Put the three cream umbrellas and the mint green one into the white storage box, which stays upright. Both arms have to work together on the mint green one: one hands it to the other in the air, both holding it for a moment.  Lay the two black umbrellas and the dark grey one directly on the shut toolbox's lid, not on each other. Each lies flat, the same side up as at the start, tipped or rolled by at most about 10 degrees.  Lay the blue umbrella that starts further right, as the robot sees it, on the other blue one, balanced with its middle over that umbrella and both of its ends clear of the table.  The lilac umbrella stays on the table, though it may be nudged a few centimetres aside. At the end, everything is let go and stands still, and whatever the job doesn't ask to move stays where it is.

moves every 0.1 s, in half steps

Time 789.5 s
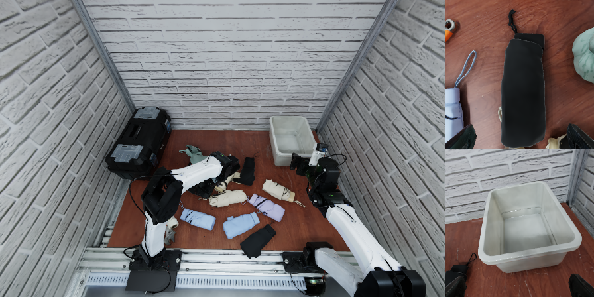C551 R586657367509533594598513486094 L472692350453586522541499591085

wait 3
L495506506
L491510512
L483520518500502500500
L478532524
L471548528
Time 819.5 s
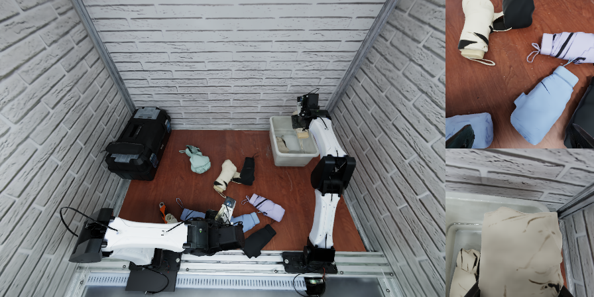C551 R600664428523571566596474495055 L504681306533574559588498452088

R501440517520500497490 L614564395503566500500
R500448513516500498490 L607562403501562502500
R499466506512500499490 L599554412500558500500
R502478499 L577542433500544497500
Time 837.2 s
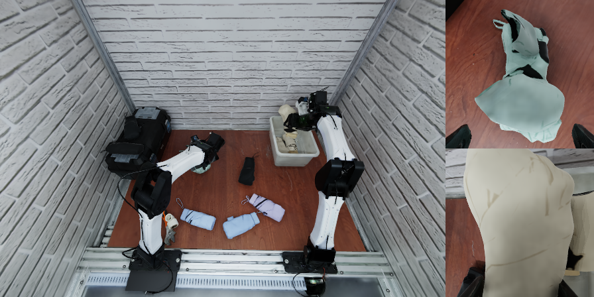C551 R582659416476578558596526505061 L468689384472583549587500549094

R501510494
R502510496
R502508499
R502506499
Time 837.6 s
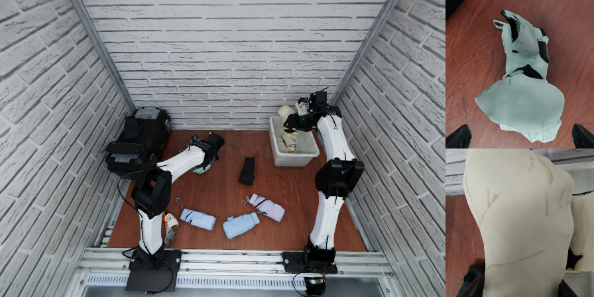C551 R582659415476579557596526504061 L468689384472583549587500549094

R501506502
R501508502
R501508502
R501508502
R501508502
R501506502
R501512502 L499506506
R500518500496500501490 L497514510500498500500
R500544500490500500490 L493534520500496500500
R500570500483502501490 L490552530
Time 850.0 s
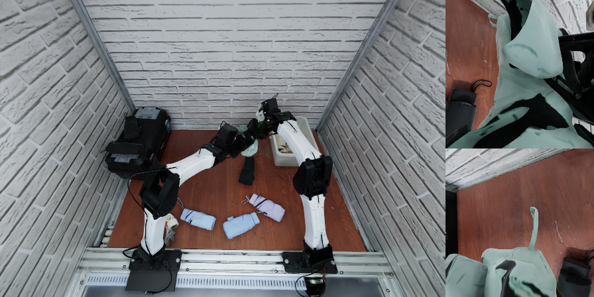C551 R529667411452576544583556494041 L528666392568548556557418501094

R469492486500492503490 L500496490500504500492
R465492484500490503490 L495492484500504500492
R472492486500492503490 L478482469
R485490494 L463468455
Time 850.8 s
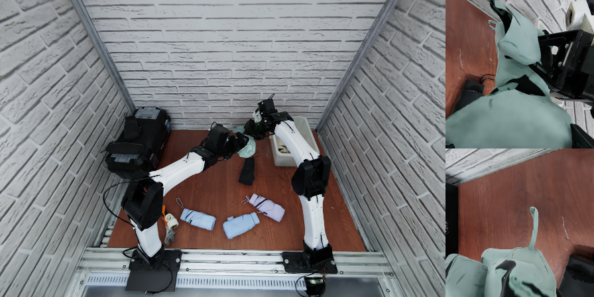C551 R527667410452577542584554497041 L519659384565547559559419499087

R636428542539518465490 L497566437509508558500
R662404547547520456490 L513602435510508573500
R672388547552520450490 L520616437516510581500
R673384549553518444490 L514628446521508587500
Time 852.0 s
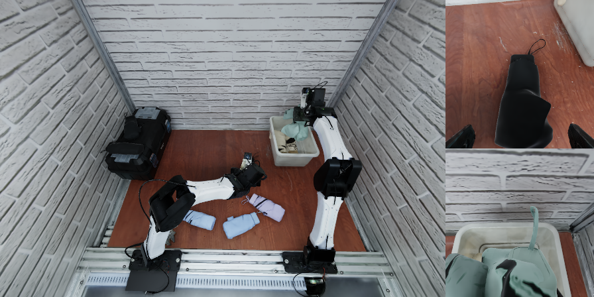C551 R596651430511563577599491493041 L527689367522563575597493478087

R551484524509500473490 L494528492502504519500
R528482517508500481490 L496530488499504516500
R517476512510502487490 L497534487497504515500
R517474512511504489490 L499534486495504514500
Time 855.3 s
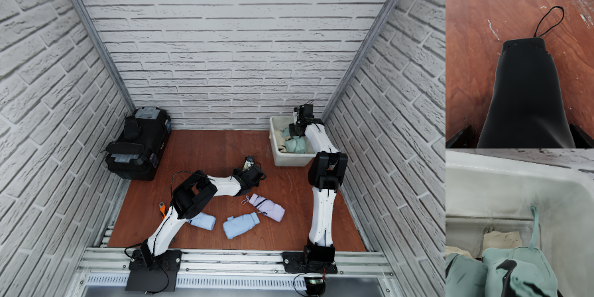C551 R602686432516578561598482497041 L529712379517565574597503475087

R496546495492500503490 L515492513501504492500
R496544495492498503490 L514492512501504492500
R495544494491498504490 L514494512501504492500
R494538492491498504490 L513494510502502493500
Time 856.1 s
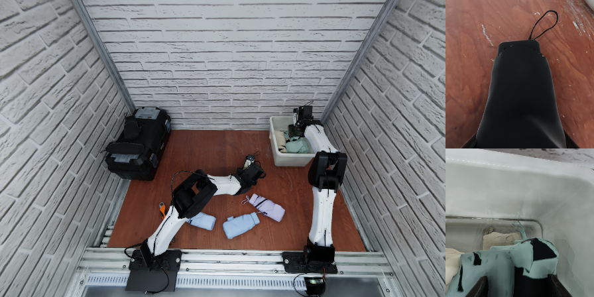C551 R602688432516578561598482497053 L531711380521565573596500473056

R498530491491500502500 L500498500501500502460
R498522491492500503500 L500498500501500502460
R498506491 L500488500
R496496491497500502500 L500478500
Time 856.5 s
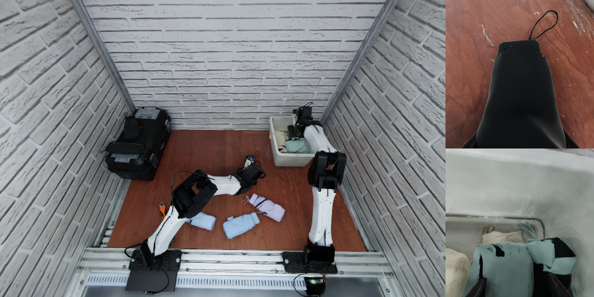C551 R602690432516578560598482497053 L531711380520565573596500473056

R497468492503500500500 L494452502502498499490
R497440492507500500500 L486428505
R498404491514500499500 L461402515502494499490
R498366491522500499500 L437376526503490498490
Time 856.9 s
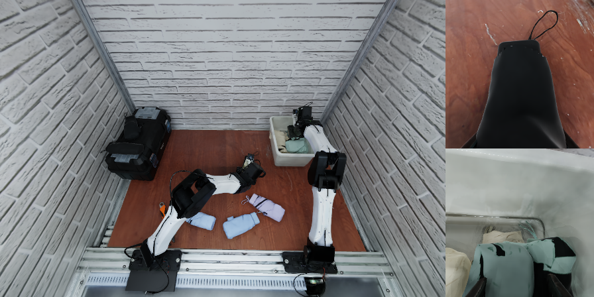C551 R601689432516578560598482497053 L529710381518567572597502474056

R498344474522502503500 L402360543506484495490
R494330459524504505500 L379356552510482493490
R490352422513508513500 L363368552510480493490
R484386391503510520500 L359384550508482494490
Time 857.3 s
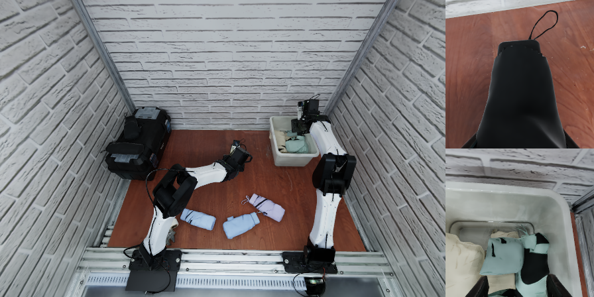C551 R600671426514575565599486495053 L509694391510565575599501485056

R483426372492512526500 L363394545506484495490
R483448369486514528500 L366398542506486495490
R489458397490512523500 L368394541508486497490
R492462420493510518500 L369390540509486496490
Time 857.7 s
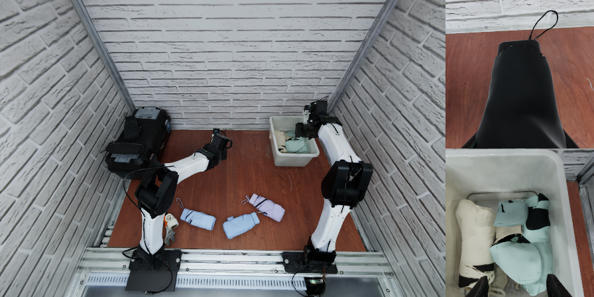C551 R598667410508581558599497490053 L486685401501565576600501497056

R494468449499506511500 L369388540509486496490
R496468468500504507500 L372384543511486494490
R499466478 L375374548514486495490
R501464484 L376364549515488493490
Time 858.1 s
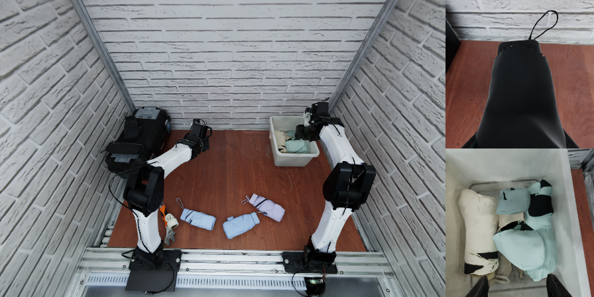C551 R597668406506583556599500489053 L463677409492567574600502509056

R502462486506502501500 L378360548516488495490
R502460486507502500500 L377362546516488495490
R503462488507502500500 L376372545515488496490
R501470492507502500500 L376388545510488497490
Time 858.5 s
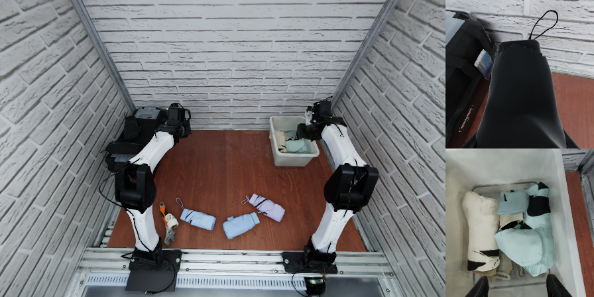C551 R597663405506581558599500488053 L440660419485562577598499519056

R501488494 L375414548506488498490
R500506500 L376444549502488499490
R500514503 L377476546499488498490
R501512504 L374490546499486498490
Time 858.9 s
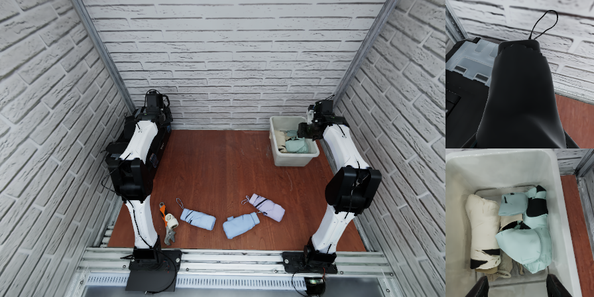C551 R597661404507581559599501488053 L416652429477560577595499530056

R501512504 L389500542500488500490
R501510504 L400500541503490500490
R501510504 L433494528504494499490
R501510504 L460486520507498500490
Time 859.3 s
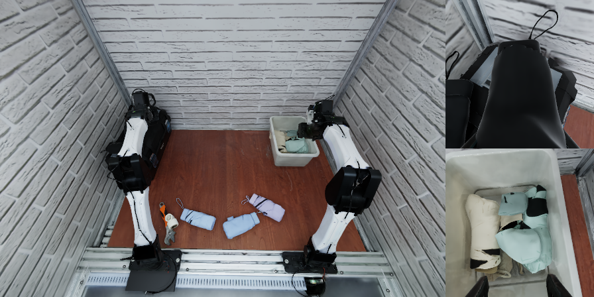C551 R597661404507581559599501488053 L397658435470562572592500538056

R501510504 L487474510507502500490
R501508504 L502464506510504500490
R500508503 L510458507512504499490
R500506503 L512460506512504499490
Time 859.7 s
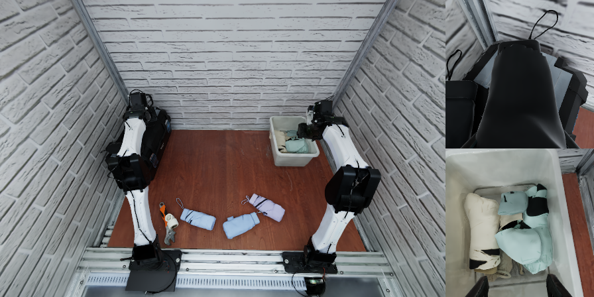C551 R597662404507581558599501488053 L395659435470563572592500538056

L509460506510502500490
L509458506510502500490
L508462504510502500490
L508476504507502500490
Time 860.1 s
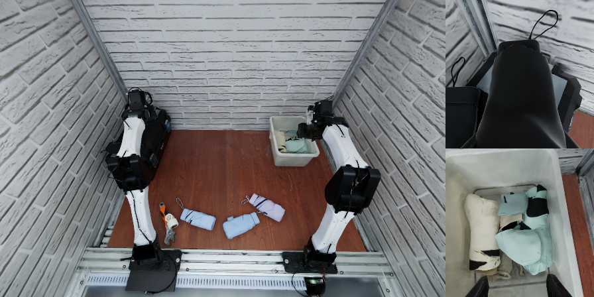C551 R597662404507581559599501488053 L395655435470561574593499538056

L508490501
L506490501
L506490501
L502490499
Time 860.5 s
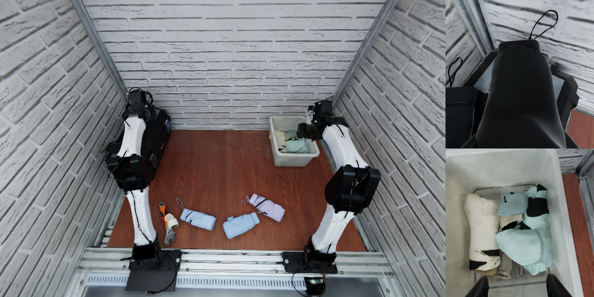C551 R597663404507581558599501488053 L396655436471561574593499537056

L499492498
L499492498
L498486497
L499482498
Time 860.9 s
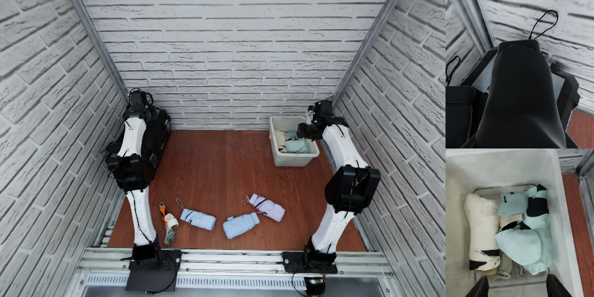C551 R597663404507581558599501488053 L397656436471561574593499537056

L499482498
L498484497
L499484498
L499484498
L499486498
L499490498
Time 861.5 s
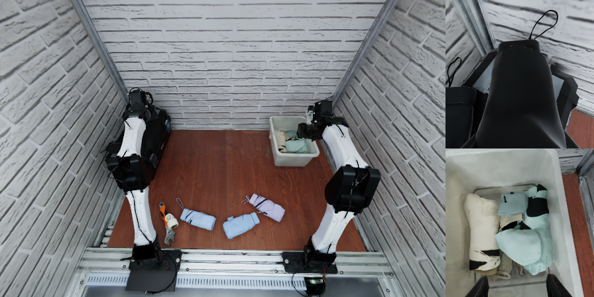C551 R597663404507581558599501488053 L397655436471560574593499537056

L499492498
L500494500
hold
hold
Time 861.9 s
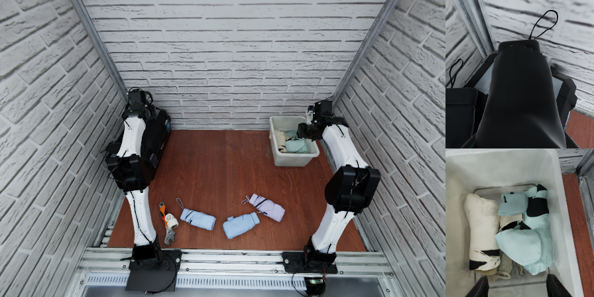C551 R597663404507581558599501488053 L397654436471560575593498537056

hold
L500508500
L500514500497500500490
L500528500494500499490
L499542498489500499490
L499558498488500497490
L499572498485500497490
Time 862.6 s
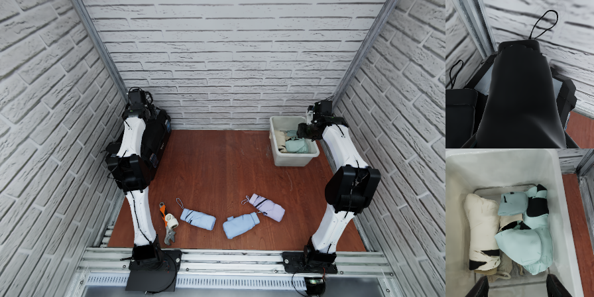C551 R597663404507581558599501488053 L397654436471560575593498537056

L502580499485500497490
L502578499486500498490
L501566502489500499490
L501550502492500499490
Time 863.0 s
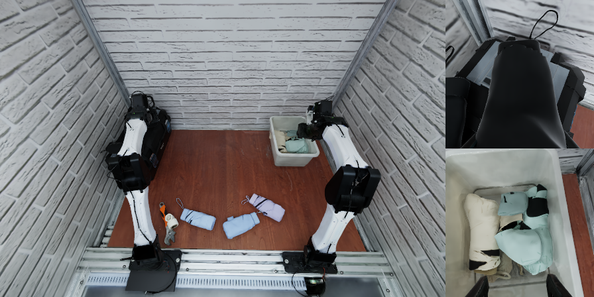C551 R597663404507581558599501488053 L397661435472563572593499537056

L500536503
L498536501
L500538500493500498490
L502540499492500499490
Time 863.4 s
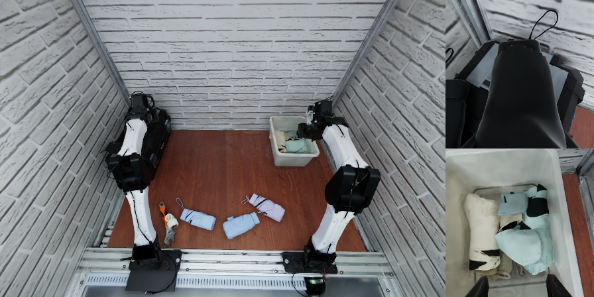C551 R597663404507581558599501488053 L397661436472563573593499537056

L502538499492500499517
L499536498492500499517
L499528498494500499515
L500530497493500498500
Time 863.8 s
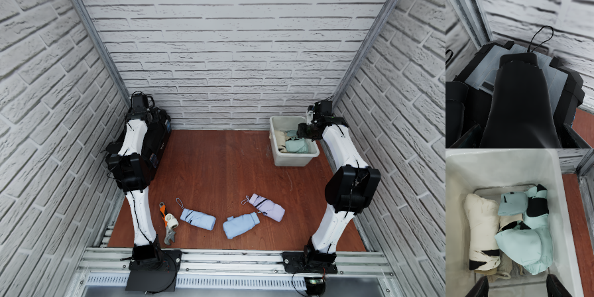C551 R597663404507581558599501488053 L397661436472562574593499537072

L502534493490500497500
L502528493490500497500
L502516493494500499500
L500506493
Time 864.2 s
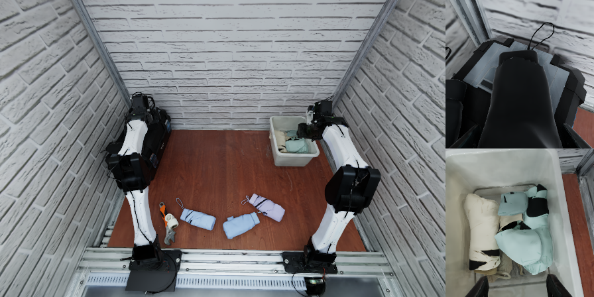C551 R597663404507581558599501488053 L397662436472562573593499537072

L501476494504500502500
L499444496512500503500
L500406497521500504500
L500370497530500507500
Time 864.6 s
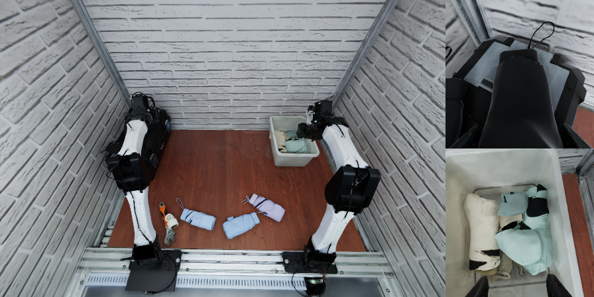C551 R597663404507581558599501488053 L397661436472562574593499537072

L515352486533504507518
L525346473532508506518
L551372445521518504509
L577408426507528502500
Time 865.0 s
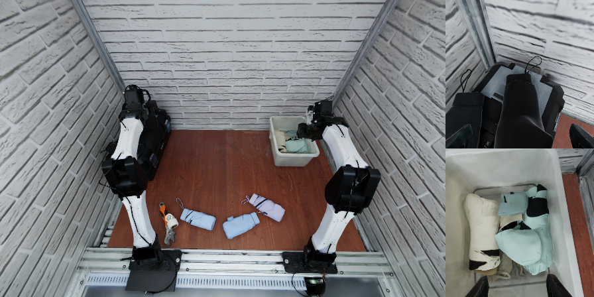C551 R597663404507581558599501488053 L400643430473553581594496534089

L602452407491538502500
L616480398484546502500
L622512389475548504500
L621528385472548503500
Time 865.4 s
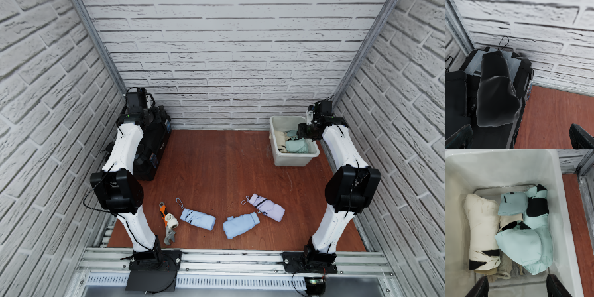C551 R597663404507581558599501488053 L416640415489558581599497515089

L616544386471548505500
L615554384471548505500
L612558384471546505500
L611558382472546506500
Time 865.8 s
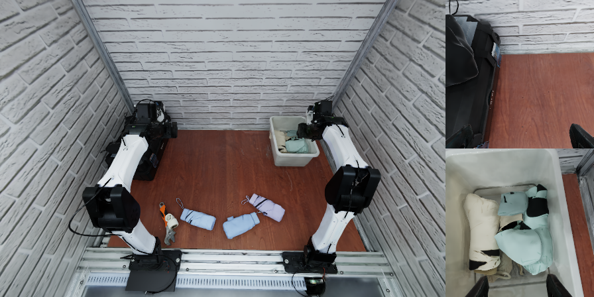C551 R597663404507581558599501488053 L434648397506569572600499493089

L611556382473546508500
L607556380473546508500
L604558380473546508500
L603560378472544509500
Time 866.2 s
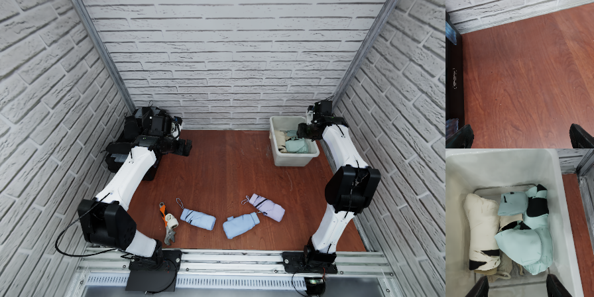C551 R597663404507581558599501488053 L452657380519578560596500471089

L603562378473544511500
L602562377473544513500
L598562377474542515500
L592560379474540515500
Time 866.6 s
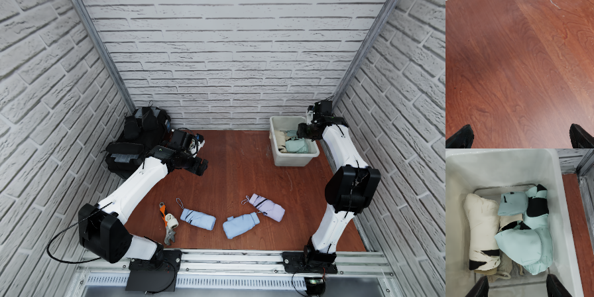C551 R597663404507581558599501488053 L471666361528586543585499448089

L587562380475538519500
L583562381475536519500
L581564382477534523500
L580568384475532524500
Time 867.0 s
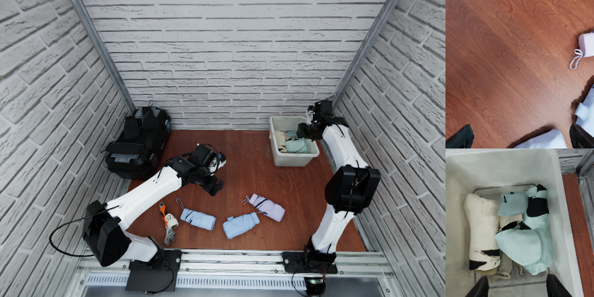C551 R597663404507581558599501488053 L489673343531591528570498429089

L579578386476532528500
L578584388476530531500
L574580390479530531500
L577572393483530531500
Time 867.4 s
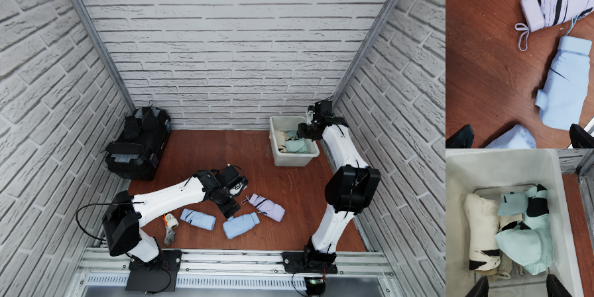C551 R597663404507581558599501488053 L504686323523597511553497415089

L572554410488526527500
L566544422491524524500
L543534444494516522500
L524526462495510519500
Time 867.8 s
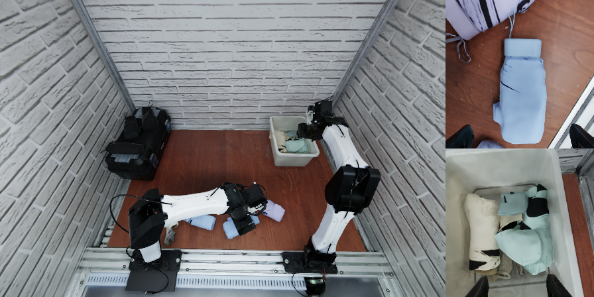C551 R597663404507581558599501488053 L517692310517599504539497408089

L501518482498502517500
L491510494498500514500
L487508500500498513500
L489508499499498511500
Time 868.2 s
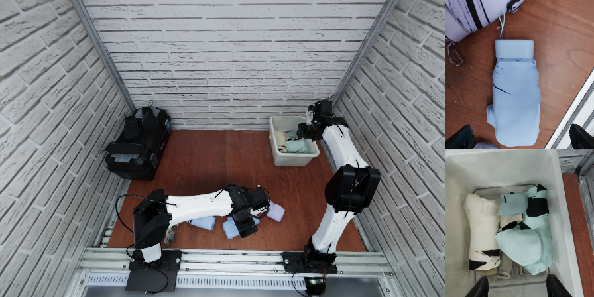C551 R597663404507581558599501488053 L518693309515599503539497408089

L489508499499498511500
L489508499499498511500
L489508499500500510500
L492506499500500507500
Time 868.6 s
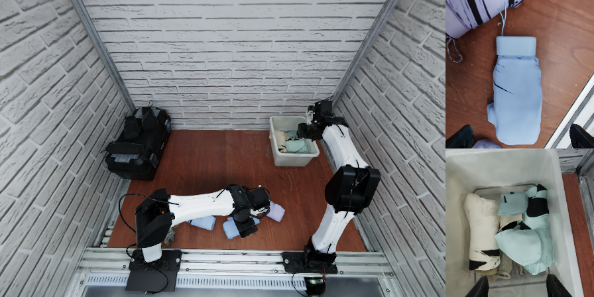C551 R597663404507581558599501488053 L517694309512599503539498408089

L494504499
L499500498
hold
hold
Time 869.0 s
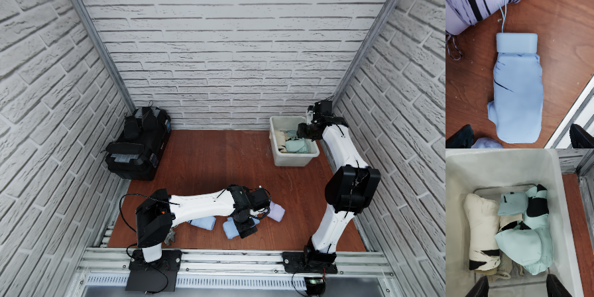C551 R597663404507581558599501488053 L517694309510599503539499408089

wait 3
L500508503
L498518504
L496538505
L495558506
L495580506
L498590507
